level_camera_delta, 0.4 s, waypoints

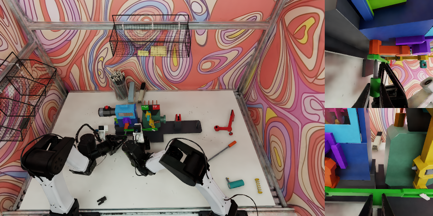R -116 816 515, -3 24 97, 100 -1 4, 13. L -196 814 481, 76 22 61, 27 -96 2, 13. Camera 880, 0 77 64, 100 0 0

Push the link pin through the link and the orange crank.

R499498500500499500487 L499502503500499500487
